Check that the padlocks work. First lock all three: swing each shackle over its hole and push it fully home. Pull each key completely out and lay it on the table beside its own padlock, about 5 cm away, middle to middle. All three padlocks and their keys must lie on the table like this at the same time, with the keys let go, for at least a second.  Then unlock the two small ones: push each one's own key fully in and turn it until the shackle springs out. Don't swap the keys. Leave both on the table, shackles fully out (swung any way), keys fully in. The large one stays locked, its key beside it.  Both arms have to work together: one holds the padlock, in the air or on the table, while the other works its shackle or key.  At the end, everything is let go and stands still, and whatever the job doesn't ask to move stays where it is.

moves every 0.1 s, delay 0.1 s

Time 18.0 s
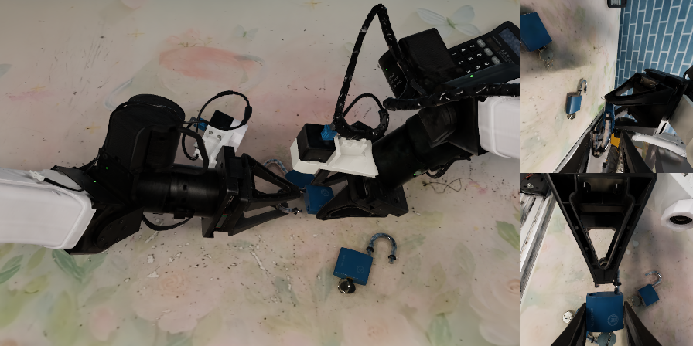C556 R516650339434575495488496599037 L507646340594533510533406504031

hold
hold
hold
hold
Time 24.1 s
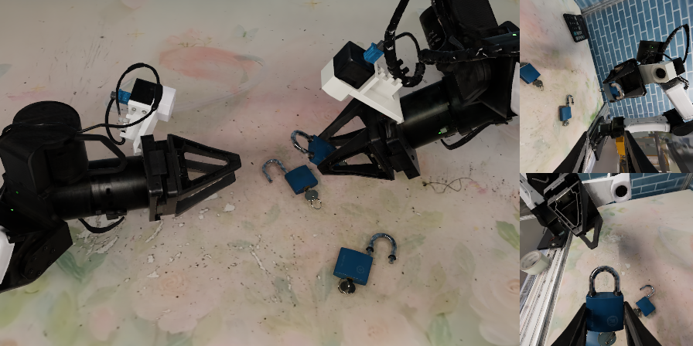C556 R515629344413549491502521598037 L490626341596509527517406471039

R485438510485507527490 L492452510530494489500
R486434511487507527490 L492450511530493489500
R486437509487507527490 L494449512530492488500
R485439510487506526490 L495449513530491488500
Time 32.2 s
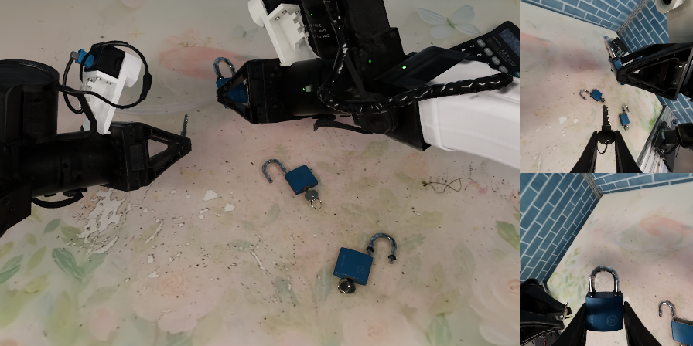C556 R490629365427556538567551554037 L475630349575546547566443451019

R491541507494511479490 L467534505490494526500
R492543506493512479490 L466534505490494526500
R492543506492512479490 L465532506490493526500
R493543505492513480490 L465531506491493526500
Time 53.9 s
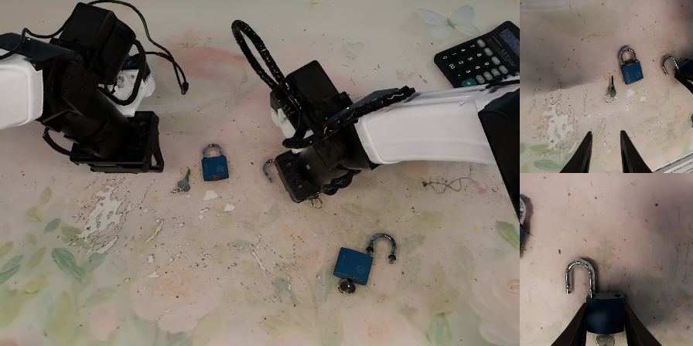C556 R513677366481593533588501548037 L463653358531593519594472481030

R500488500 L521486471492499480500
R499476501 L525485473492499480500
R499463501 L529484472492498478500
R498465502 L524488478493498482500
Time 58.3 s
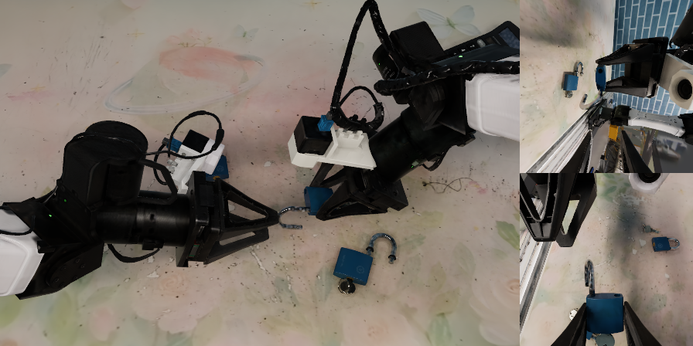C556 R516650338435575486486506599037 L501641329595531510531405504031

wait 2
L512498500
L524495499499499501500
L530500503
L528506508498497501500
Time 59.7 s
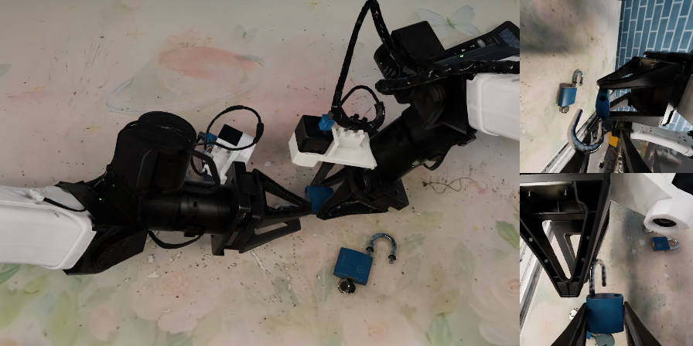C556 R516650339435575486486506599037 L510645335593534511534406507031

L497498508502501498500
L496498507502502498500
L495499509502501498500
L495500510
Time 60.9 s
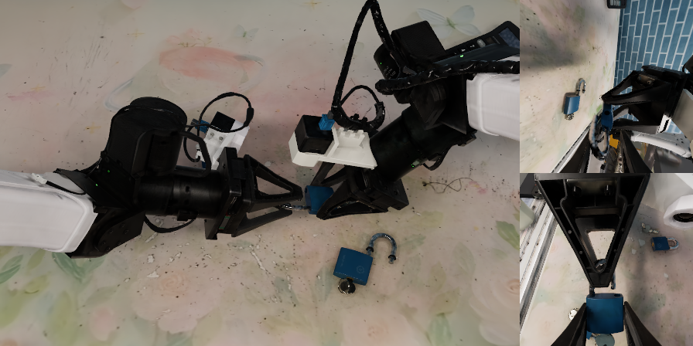C556 R516650339435575486486506599037 L508646340594533511533406505031

hold
hold
hold
hold
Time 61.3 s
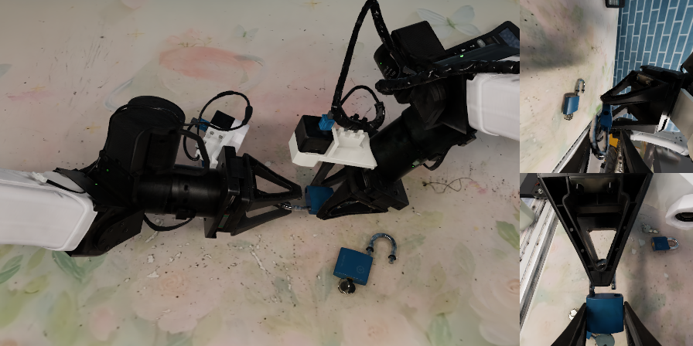C556 R516650339435575486486506599037 L508645340594532510532405505031

hold
hold
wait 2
L500501500493497499470
L500501500487495498470
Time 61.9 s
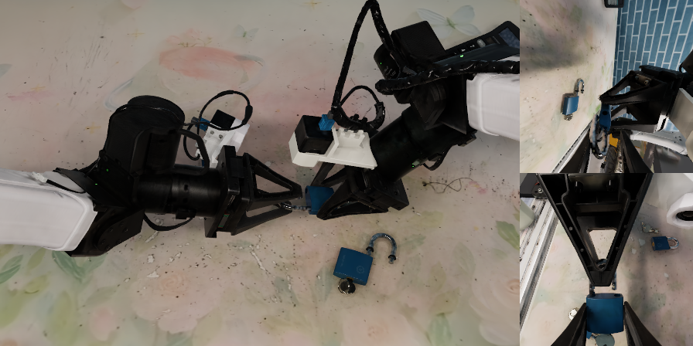C556 R516650339435575486486506599037 L508645340594532510532405505022

R498499500 L501500500487496498487
R496499500 L502499500491497498500
R487494499500500502490 L509499501495498499500
R478489498500500503490 L516500502497499499500
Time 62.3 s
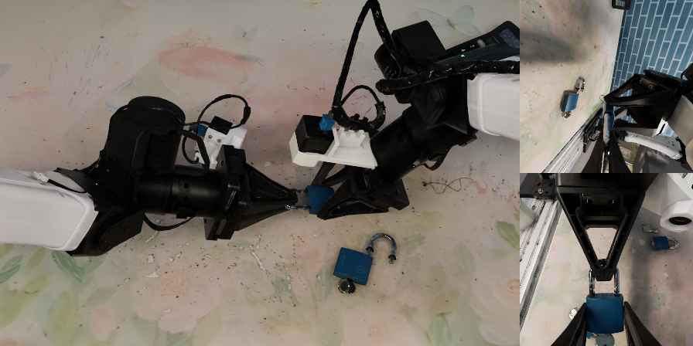C556 R517650339435575486486506599037 L508646341594532510531406515005

R469485497499500505490 L521499504
R462479496499500507490 L525498505
R460476496499499510490 L524493504504499499496
R459472496499497514490 L522488504509500499496
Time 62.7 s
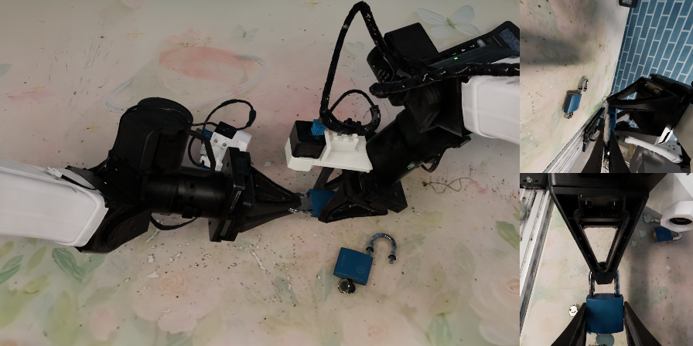C556 R518653339443581489491508599037 L509650341594534507532407519006

R458469496500496517490 L520484504513501499496
R457467497500496519490 L520483504516501499496
R457467497500495520490 L520482504519502499496
R457466497500495520490 L520481504520502498496
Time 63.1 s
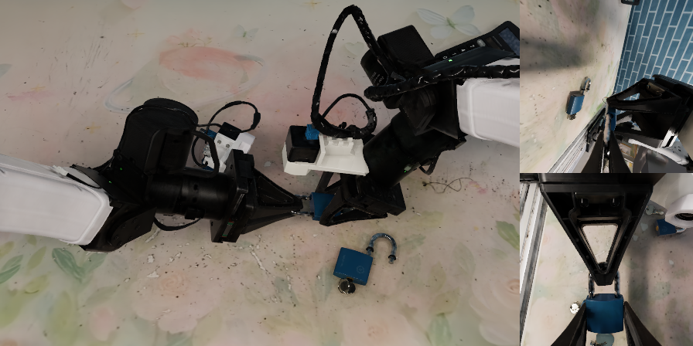C556 R518654338445583489492508599037 L509651341593535507534407515006

R457466497500495521490 L520481504520503498496
R456466497500495521490 L519481504520503498496
R466470499501495520490 L512481504514501498496
R473473500500495519490 L506481503510500497496
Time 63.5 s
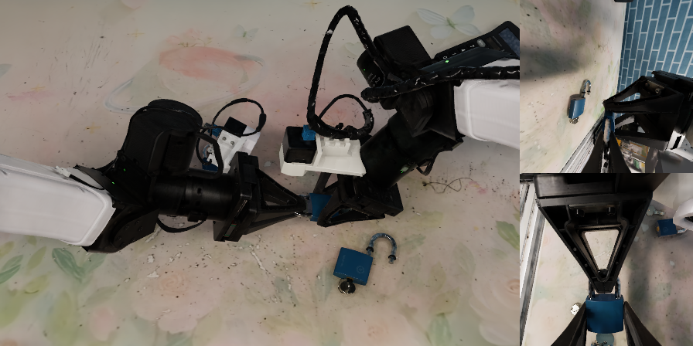C556 R517654338446583489492508599037 L510650341593536507535407505006

R478476500500495518490 L503480502508499496496
R479476500500495518490 L502481502507499497496
R482479499500495517490 L500482501505499497496
R485482499500495515490 L498484500504499497496
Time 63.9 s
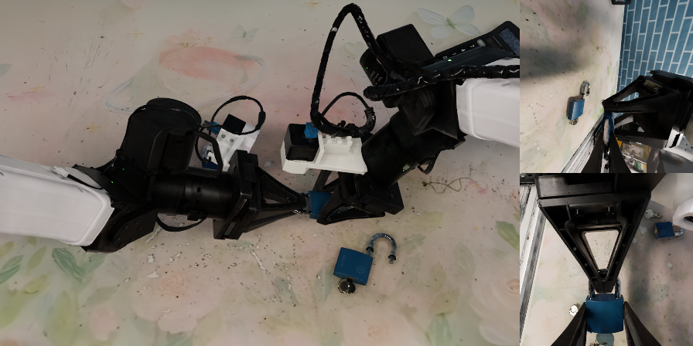C556 R517653339443581489491507599037 L510649341593535509535406504005

R488484499500495513490 L497485499503499497496
R492487499500496511490 L496487497501499497496
R494489499500496510490 L495488496500499497496
R496492498500496509490 L493490496499499497496
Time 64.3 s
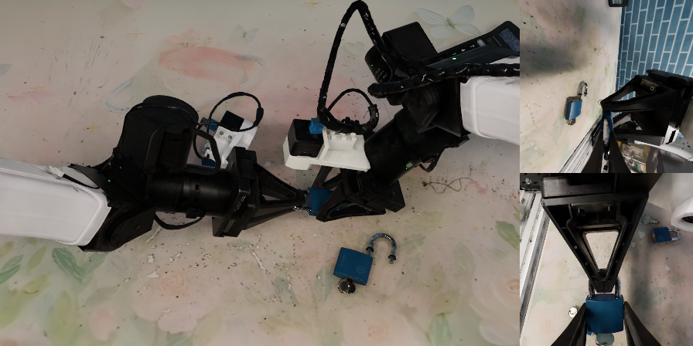C556 R516652339440579488490507599037 L510648341593534510534406504005

R497493498500496508490 L493491496
R497494498500496507490 L494492496
R498495498500497506490 L494493496
R498495499500497505490 L494494497
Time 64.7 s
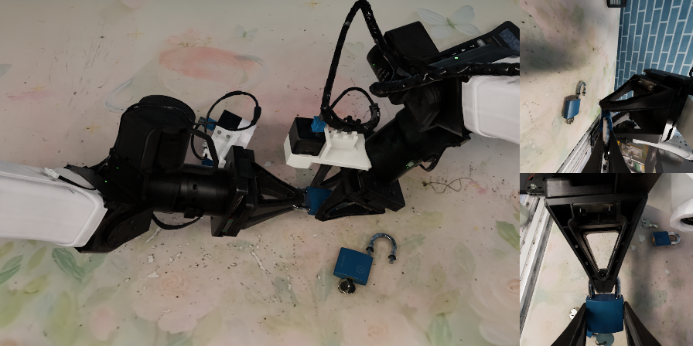C556 R516651339438578488489507599037 L510647341594533510533406504005

R498495499500497505490 L494494497
R498496499500497505490 L495494496
R499497499500497504490 L495495497
R500497499500498503490 L496496498
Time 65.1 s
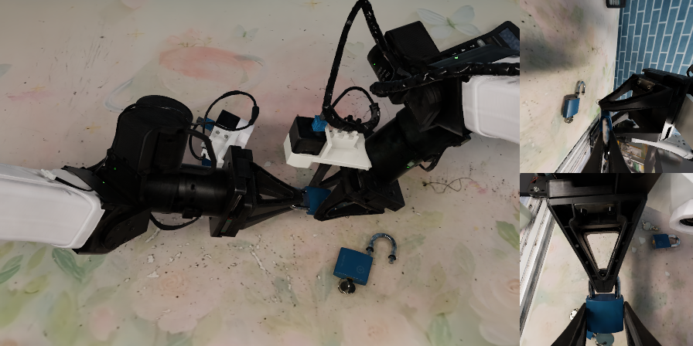C556 R516651339437577487488507599037 L509646341594533510533406504005

R500498499500498503490 L496496498
R500498499501498503490 L496497498500500499535
R500498499500498503490 L496497498500500499535
L497498498499500500524
R498499498 L501500497
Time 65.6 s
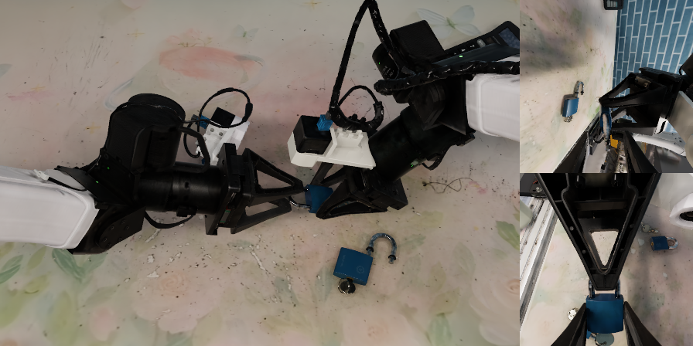C556 R516650339436575487486505599037 L508645341594531511531405504038

R498500499 L502503497
R498500499 L501504498
L488499497
L474495496
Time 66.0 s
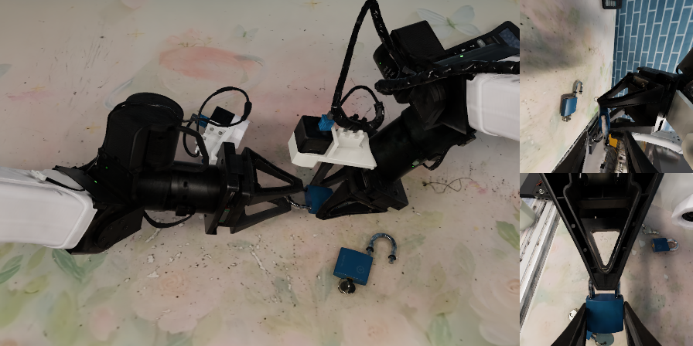C556 R516650338435575486485505599037 L508644341595531510531405504039

R503492503497503503490 L470491495504499499500
R507484505494504507490 L473490496509498498500
R504468507490506513490 L478487496514498496500
R500454511488508518490 L480479500519497494500
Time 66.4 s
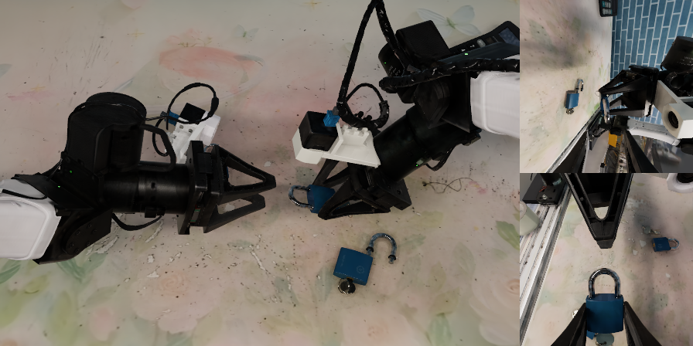C556 R517648339432572485488509599037 L499641340595529514529404502039

R493446511486508521490 L481467506525496491500
R489444508484508523490 L483459508528496490500
R487445507482508523490 L486457509528496490500
R487445508481508523490 L488457509528496490500
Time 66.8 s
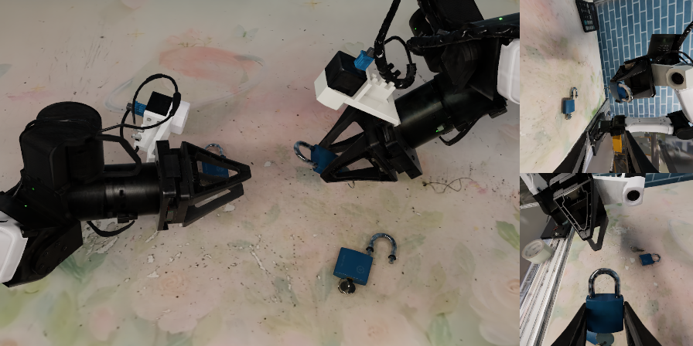C556 R516632343417553485495520598037 L492631340596515524520404482039

R486443510481509524490 L490456509528495490500
R485440512483509524490 L490457508528494490500
R484437513484509525490 L491455509529494490500
R484436512486509525490 L492453511529493490500
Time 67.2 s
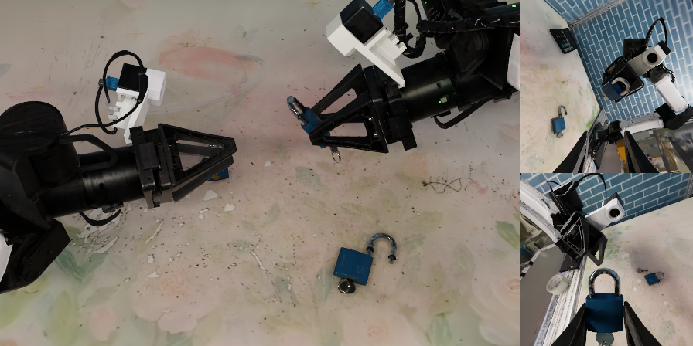C556 R513619346407534486499536593037 L489621341596501528512408463039

R482436512486508525490 L493452512530492490500
R481434516487509525490 L495451512529491489500
R477430517488509526490 L499450515530490489500
R474424515488511528490 L503448516530490488500
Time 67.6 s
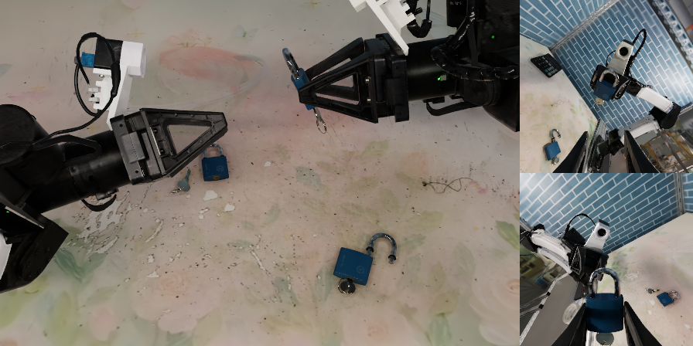C556 R509607351401512492500553585037 L488609342594483530504420440039

R479432511492510524490 L503458513523491490500
R478436512493511524490 L507466510520492491500
R478444513493512523490 L511473507518493492500
R486460514496511518490 L515477510514494494500
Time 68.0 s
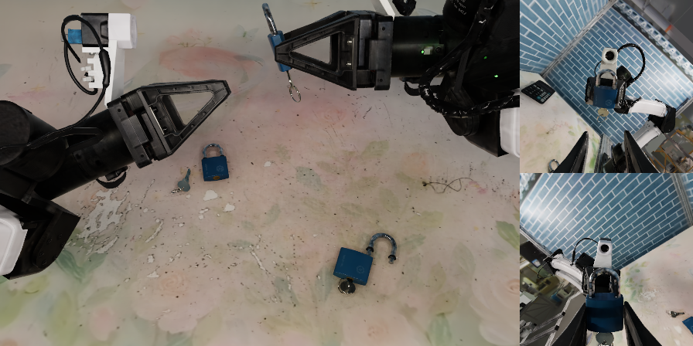C556 R503595351400497494493561579037 L490601344591471530502431427039

R494472514499511513490 L513480512510494495500
R500480514502510510490 L511481512507494496500
R501485513503509508490 L512484513505494497500
R500488512504509507490 L512487513504495498500
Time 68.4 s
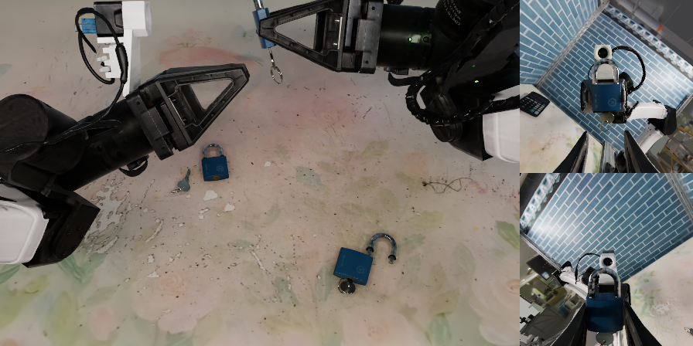C556 R500589352401489496490564576037 L494597344590466528500437422039

R500490512504509506490 L512491514502495498500
R500491511504508505490 L511495514500495499500
R500492509503506504490 L511497513499495500500
R500494506502505503490 L510497513500496500500
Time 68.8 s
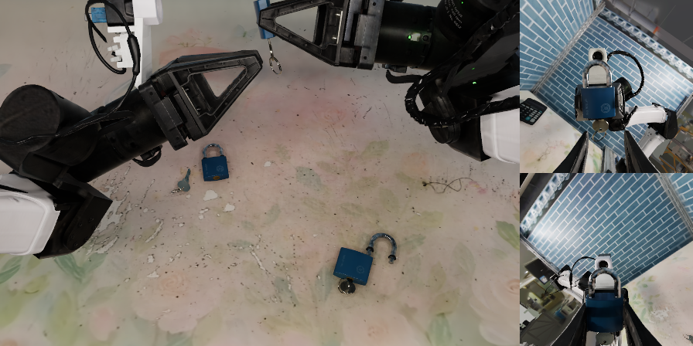C556 R501587354401486501492562578037 L497594345589463528500439420039

R500496504502503502490 L510496514500496500500
R500497501 L509498514500496500500
L508499511499496500500
L506500510499496500500
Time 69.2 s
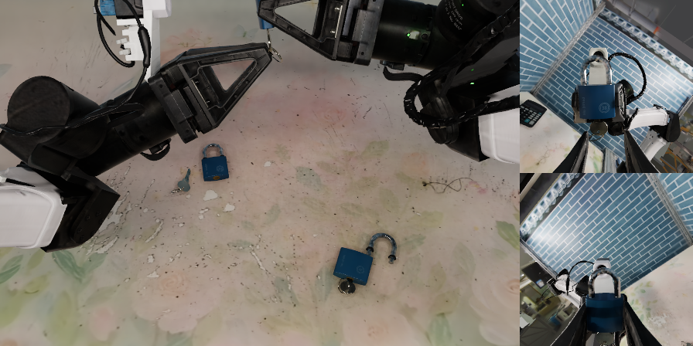C556 R501586355401484504493561579037 L499593347589463528500440420039

L505500509499496500500
L504499509500496500500
L503499509500496500500
L503499509500496500500
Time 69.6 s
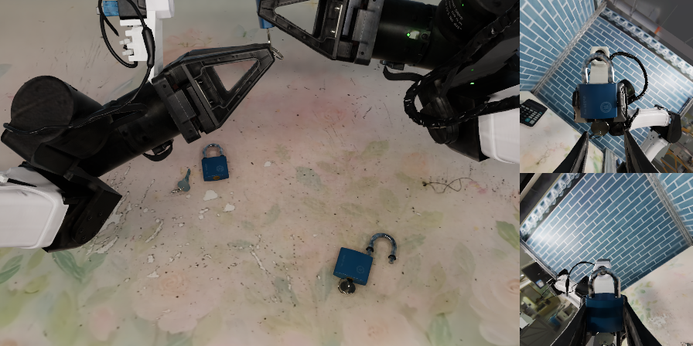C556 R501586355401484504493561579037 L499593347589464529501439421039

L503499508
L502501505
L501501503
hold
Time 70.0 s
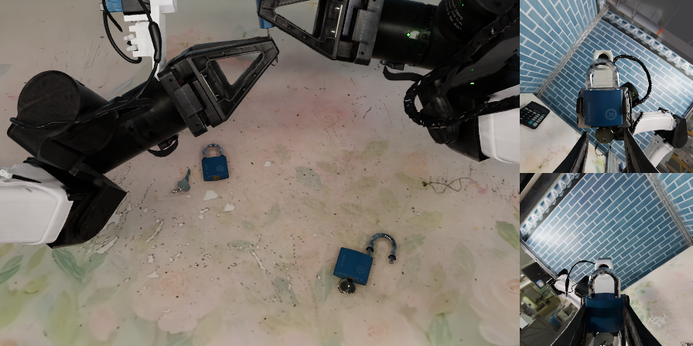C556 R501586355401484504493561579037 L500593349588464531503439421039

hold
hold
hold
hold
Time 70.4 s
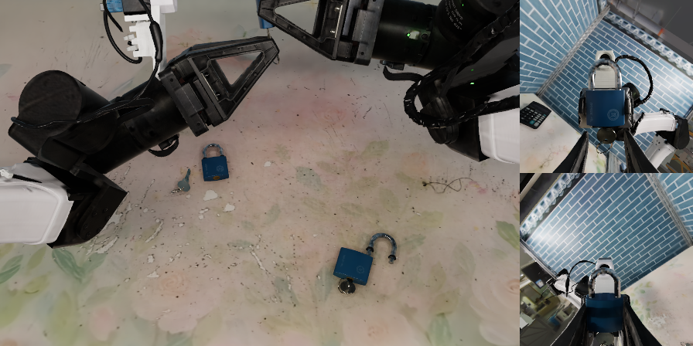C556 R501586355401484504493561579037 L500593349588464532504439421039

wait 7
L501500499
L502500499
hold
hold
hold
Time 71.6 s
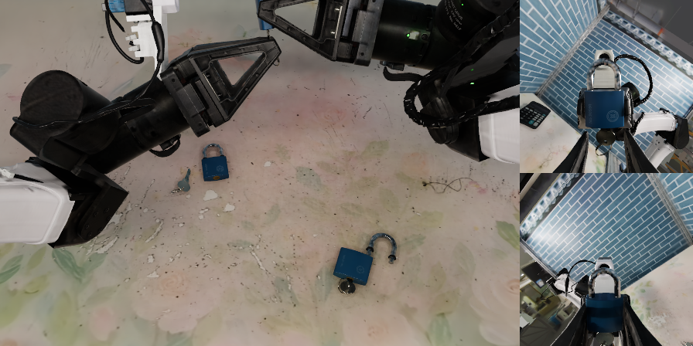C556 R501587355401484504493561579037 L501593349588464532503439421039

hold
L499499500500500500474
L499499500500500500474
L499499500500500499486
